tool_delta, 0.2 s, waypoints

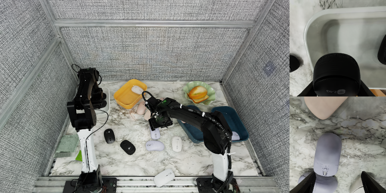R 93 808 430, -1 99 12, 95 -3 31, 75. L -286 774 573, 2 100 -6, -15 6 99, 59. Camera 881, 1 77 63, 100 -1 0

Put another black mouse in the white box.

R506488505500503511501 L508498506503500500479
